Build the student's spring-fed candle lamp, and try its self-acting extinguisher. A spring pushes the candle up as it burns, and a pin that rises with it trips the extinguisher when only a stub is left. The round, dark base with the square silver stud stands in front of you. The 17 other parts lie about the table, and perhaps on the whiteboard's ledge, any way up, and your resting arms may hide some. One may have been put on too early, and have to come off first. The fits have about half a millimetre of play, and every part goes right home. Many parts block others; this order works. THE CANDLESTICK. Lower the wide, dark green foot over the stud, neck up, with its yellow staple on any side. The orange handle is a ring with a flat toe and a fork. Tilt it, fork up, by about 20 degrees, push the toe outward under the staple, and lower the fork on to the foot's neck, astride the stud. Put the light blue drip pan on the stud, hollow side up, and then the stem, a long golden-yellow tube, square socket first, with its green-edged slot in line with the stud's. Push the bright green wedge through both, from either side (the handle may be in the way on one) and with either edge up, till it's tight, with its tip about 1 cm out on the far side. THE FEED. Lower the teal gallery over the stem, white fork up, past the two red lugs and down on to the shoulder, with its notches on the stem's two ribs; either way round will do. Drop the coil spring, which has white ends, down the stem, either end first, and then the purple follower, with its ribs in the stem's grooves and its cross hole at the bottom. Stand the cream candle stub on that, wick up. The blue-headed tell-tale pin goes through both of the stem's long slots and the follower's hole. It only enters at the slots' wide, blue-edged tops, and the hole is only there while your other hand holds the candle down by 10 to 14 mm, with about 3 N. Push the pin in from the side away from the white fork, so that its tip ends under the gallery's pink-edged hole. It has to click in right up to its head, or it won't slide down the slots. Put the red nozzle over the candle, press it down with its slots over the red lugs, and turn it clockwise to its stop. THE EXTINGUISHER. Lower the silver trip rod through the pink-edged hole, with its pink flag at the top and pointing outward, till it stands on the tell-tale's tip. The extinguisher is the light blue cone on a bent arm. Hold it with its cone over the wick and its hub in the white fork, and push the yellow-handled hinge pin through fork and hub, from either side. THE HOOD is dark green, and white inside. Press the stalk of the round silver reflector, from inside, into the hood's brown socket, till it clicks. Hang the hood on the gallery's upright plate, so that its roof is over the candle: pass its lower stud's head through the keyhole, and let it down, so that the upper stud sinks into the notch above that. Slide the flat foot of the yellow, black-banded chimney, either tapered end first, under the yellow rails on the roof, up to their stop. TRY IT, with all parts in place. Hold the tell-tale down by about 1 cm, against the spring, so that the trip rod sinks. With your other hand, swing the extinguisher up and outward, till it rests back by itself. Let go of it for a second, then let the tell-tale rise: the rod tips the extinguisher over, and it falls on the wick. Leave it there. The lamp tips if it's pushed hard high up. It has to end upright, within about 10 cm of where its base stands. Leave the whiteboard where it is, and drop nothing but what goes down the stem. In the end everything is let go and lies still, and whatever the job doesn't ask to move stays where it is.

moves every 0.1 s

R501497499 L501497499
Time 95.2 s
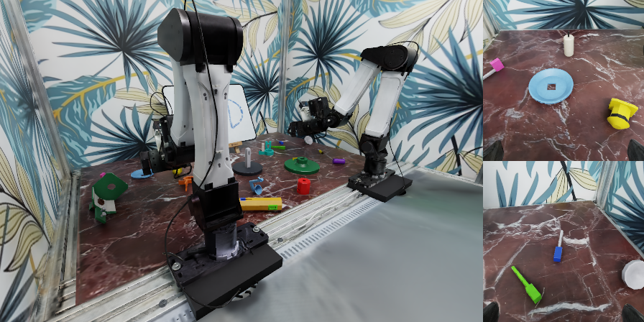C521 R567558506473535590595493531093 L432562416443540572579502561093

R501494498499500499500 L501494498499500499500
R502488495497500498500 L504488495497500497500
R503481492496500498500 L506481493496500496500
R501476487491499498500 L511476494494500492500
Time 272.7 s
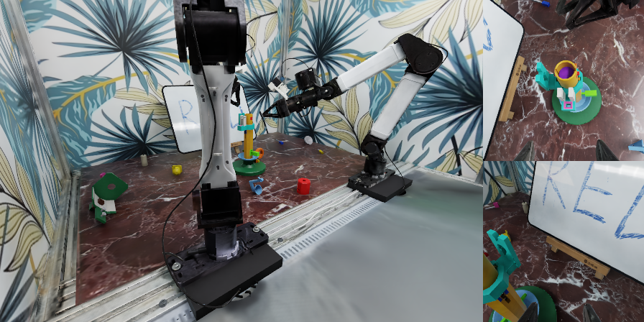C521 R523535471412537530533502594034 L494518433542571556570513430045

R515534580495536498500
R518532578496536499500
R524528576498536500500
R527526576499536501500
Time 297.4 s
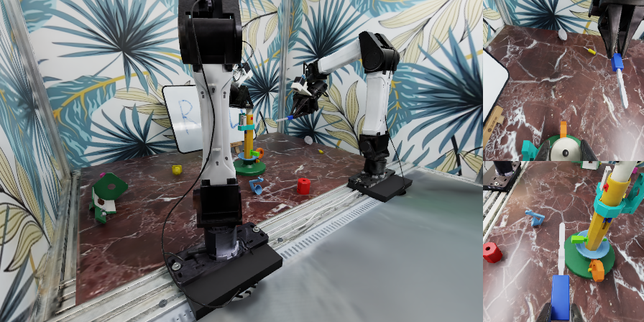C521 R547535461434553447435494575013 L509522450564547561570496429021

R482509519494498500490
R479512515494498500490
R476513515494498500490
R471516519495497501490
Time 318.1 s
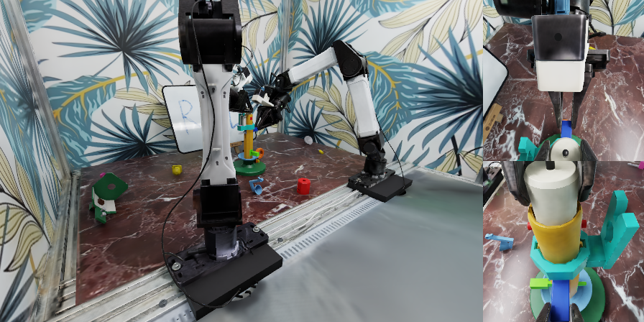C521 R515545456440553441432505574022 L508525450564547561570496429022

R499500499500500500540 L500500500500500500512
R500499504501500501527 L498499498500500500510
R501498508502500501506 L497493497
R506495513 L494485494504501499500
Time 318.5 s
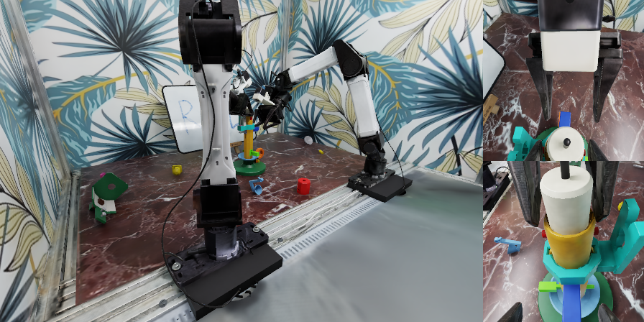C521 R515543454441552439431507572057 L508529449563550559571493430033

R509493517 L492481491504502499500
R515494517 L489476488505502499500
R519496514502501499500 L489470487507503499500
R529498502502500497500 L494466488509504499500
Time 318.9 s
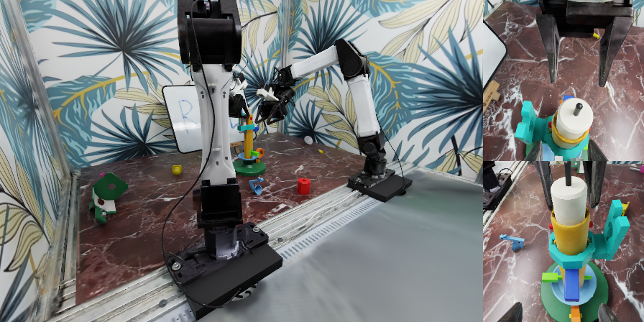C521 R520540457440552439432507573057 L504530446562553558573490432033

R536495493503499496500 L497466491511504499500
R551495480504499495500 L501468494511504499500
R561498472504498494500 L502471497510504499500
R562510469506499490500 L502474497509504499500
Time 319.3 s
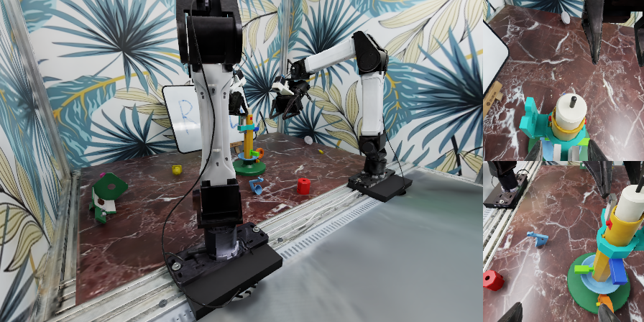C521 R535534450441553439431507572057 L503528445562552559573491432033

R556519470508500488500 L502475498509504499500
R541535469512501483500 L502475498509504499500
R528547470515502480500 L502474499509504499500
R512557468519506477500 L502476500509503499500
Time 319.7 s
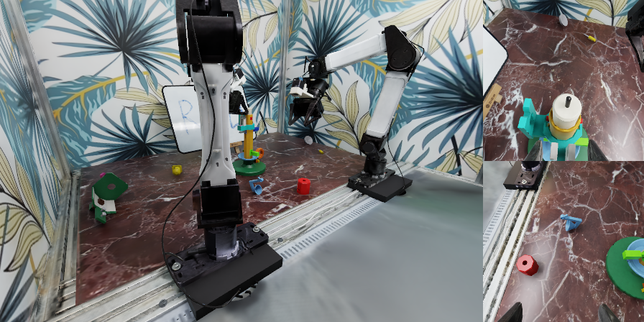C521 R549539434450564442430509570057 L503526444563550559571492430033

R500563469522510476500 L502480501507502500500
R494563469523517481500 L501486503506501500500
R489559472524524487500 L500491504504501501500
R491551476520527495500 L499495503
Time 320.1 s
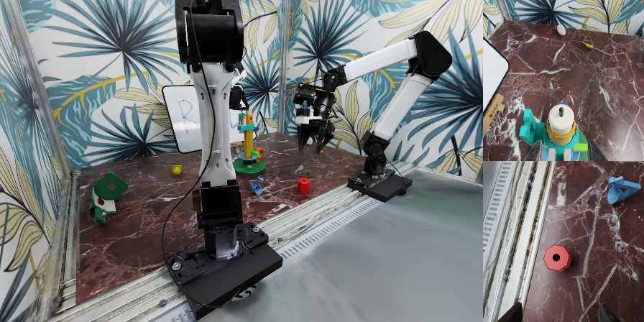C521 R554554416466581452430512570057 L503522444565547560570495429033

R491541480516528501500 L499498503
R490530491512524504500
R490521497509519505500 L499502501
R485511507506516506500 L499502501
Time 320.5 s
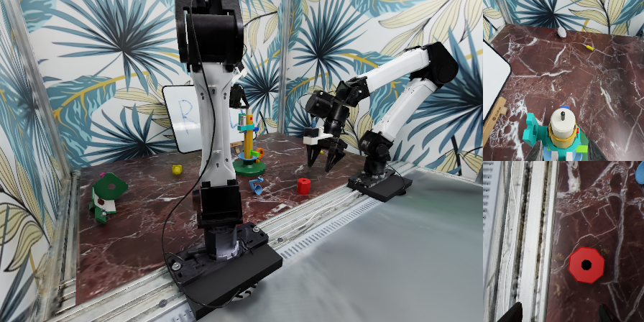C521 R559566404465587465438507578057 L503521444565546561570497428033

R483507511505513506500 L499502501
R483504512505510505500 L499502501
R484504511505508505500 L499503500
R485504510505507504500 L500503500
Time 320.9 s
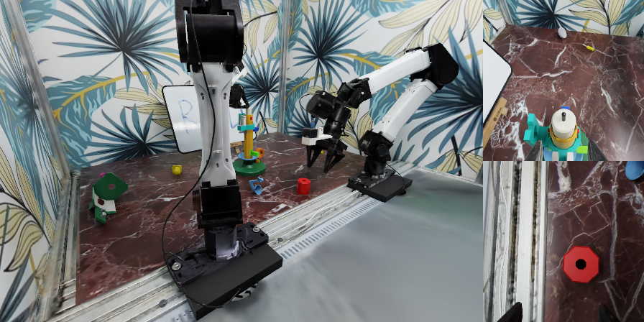C521 R558566405462587468443505582057 L503521444565546561570497428033

R486504509504506505500 L500503500
R487503508504505504500 L500504500
R490502506503503504500 L500503500
R491499504502502503500 L500503500
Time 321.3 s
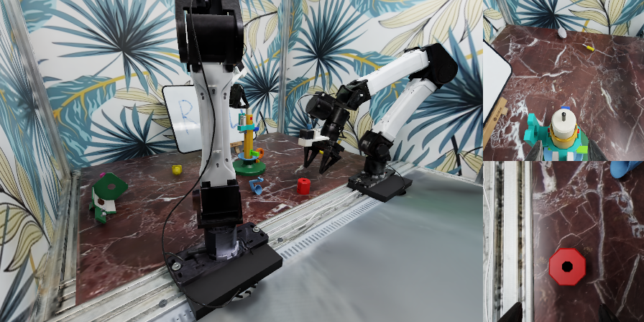C521 R556567407459587473446501584057 L503521444565546561570497428033

R494499501 L500503500
R497499500 L500503500
L500503500
L500503500
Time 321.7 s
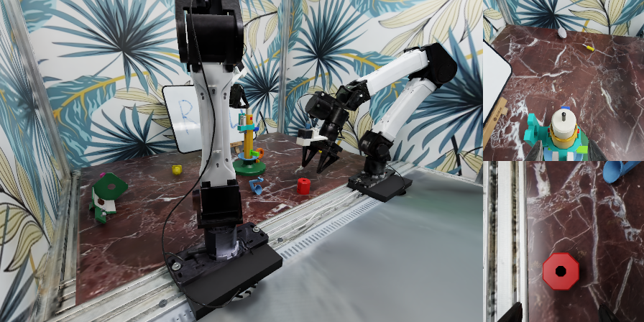C521 R555567408457586474447499585057 L503521444565546561570497428033

L500503500
L500503500
L500503500
L500502500
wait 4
R500502499
R498504498
R495507497
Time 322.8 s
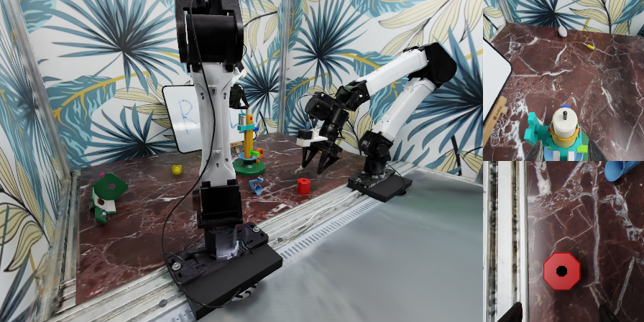C521 R555568407458587474447500585057 L503521444564547561570497429033

R492509496500500502500
R489510496
R488512496500501503500
R488513497
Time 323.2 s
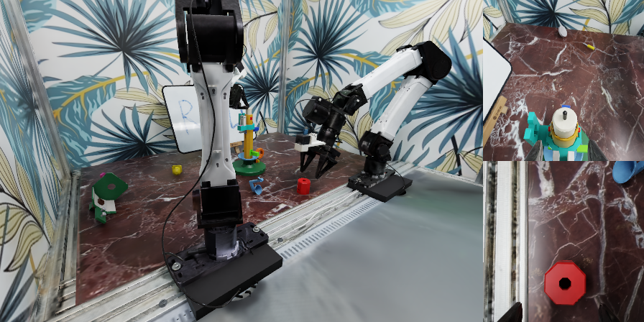C521 R553571405459587472445501584057 L503521444564547561570496429033

R488512498
R491508500501501503500
R492507501
R493507501
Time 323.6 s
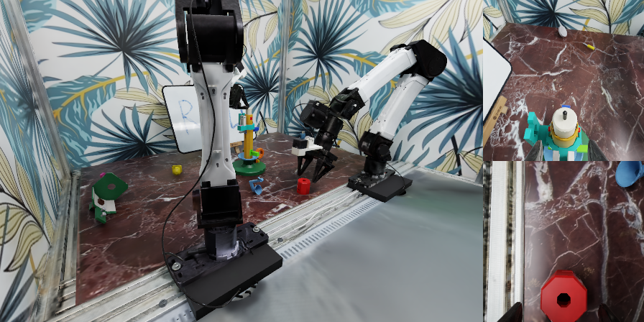C521 R551574404458586472445500584057 L503521444564547561570496429033

R495510500501501501500
R496509501
R497509501501502500500
R499509501502502499500
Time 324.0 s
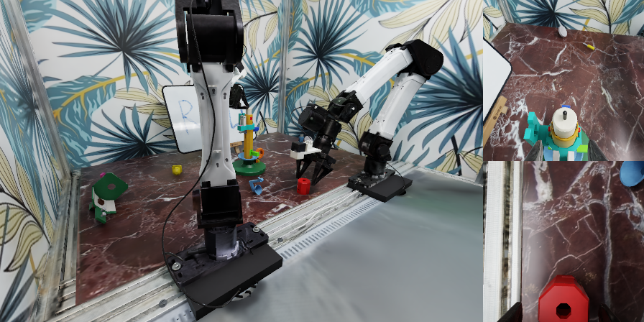C521 R550576404459587472445501583057 L503521444564547561570496429033

R500508502
R500506503
R499503503
R499503503
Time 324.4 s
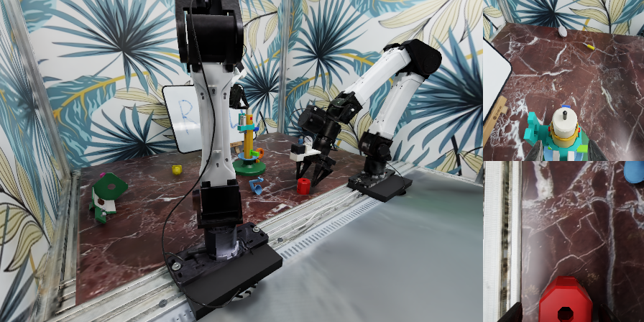C521 R550577403460587473445501583057 L503521444564547561570496429033

R500503503
R500503503
R500503503
R500502502
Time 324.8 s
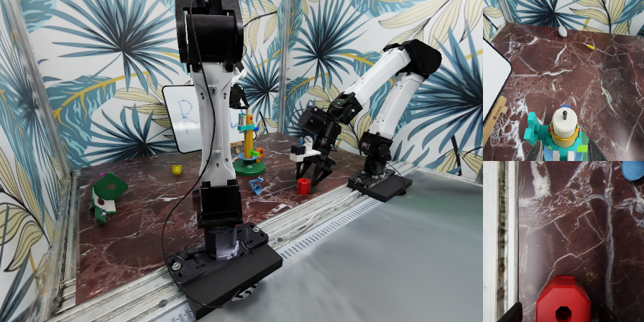C521 R550577404459588474446500584057 L503521444564547561570496429033

hold
hold
hold
hold
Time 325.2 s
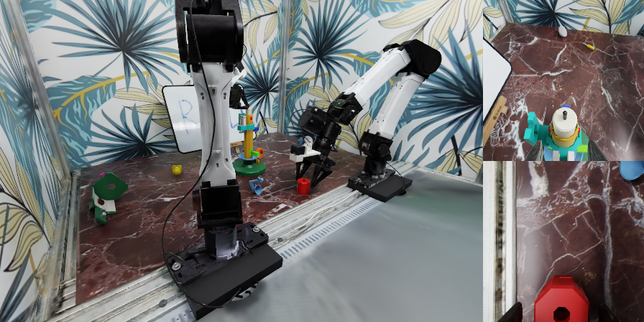C521 R550578404459588474446499584057 L503521444564547561570496429033

R500500500499500500460
R500500500499500500460
R500500500499500500461
R500500499500499500464
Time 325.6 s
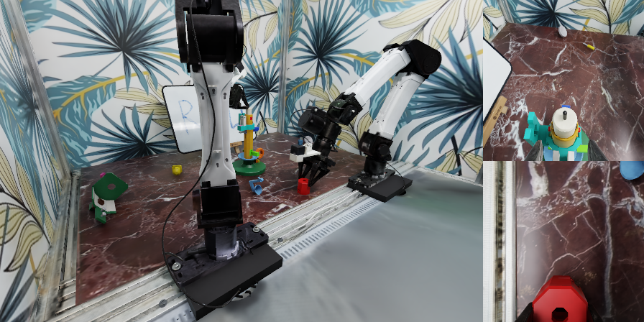C521 R550578404459588474446499584037 L503521444564547561570496429033

R500500499500499500464
R500500499500499500464
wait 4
R501497499 L497499497505501502500
R502494500500499499490 L494498494510503504500
R502486500 L487496486524507510500
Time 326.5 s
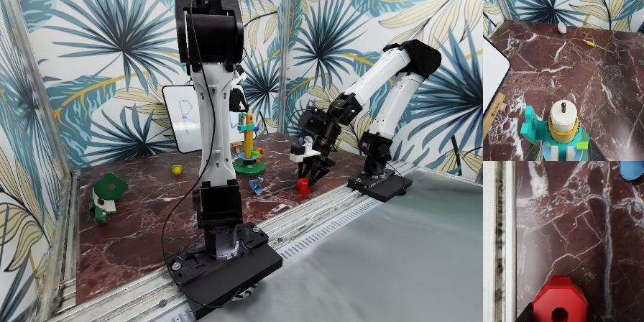C521 R550578404459587474446499584037 L503524444564548560570496428033

R502479500 L481486480537511516500
R501473499 L478476470554515525500
R499470499 L479468466566518534500
R500476500 L481470472571518541500
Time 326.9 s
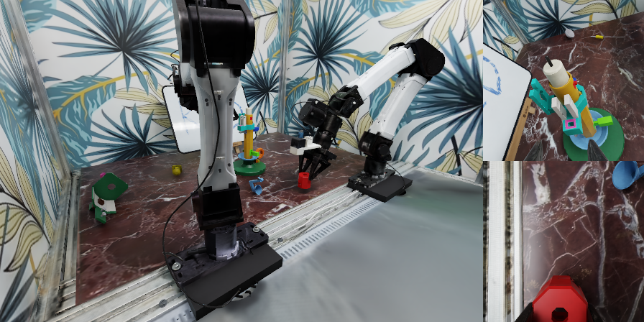C521 R550572404459588474446500584037 L494528433561535571559539430033

R502482500 L484471482573517547500
R500485502500501498490 L486475502571514549500
R496483503500501498490 L486479515569511550500
R487475505500503498490 L488491529563509547500
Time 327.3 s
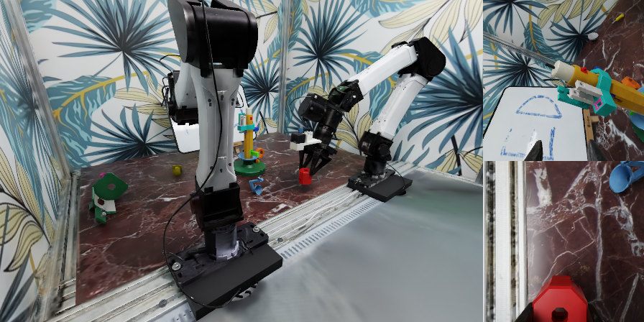C521 R550568405461589475446500584037 L488528434561515578524591465033

R481470507500504498490 L489503534557507543500
R476466510500505498490 L494511529547505536500
R474463512500506498490 L498511523540504530500
R474462513500506498490 L500503516530503522500
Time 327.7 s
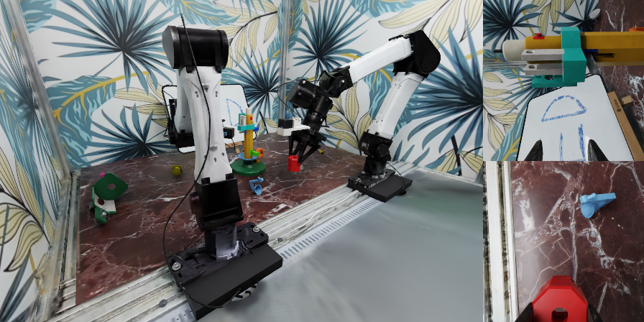C521 R540557407460589477451500587037 L484541444561506579495600497033

R474461514500506498490 L501500512522502516500
R476462516500507497490 L502494506515502511500
R478462517500507497490 L502491504511501507500
R480463519500507497490 L502489503508501505500
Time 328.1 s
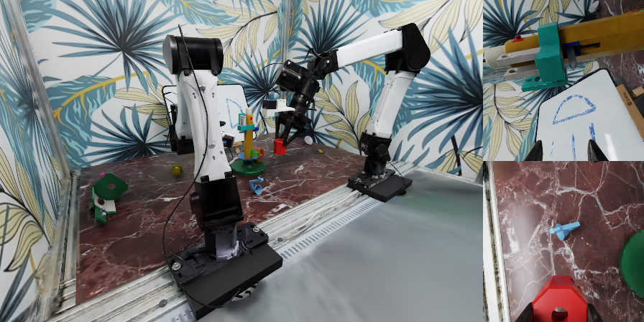C521 R529545412458588480457500590037 L484542445562502579485599509033

R481463520500507497490 L502491503506501503500
R482464522500508496490 L501493503504501502500
R483464523500508496490 L501493502503501502500
R486464525500509496490 L501495502502501502500
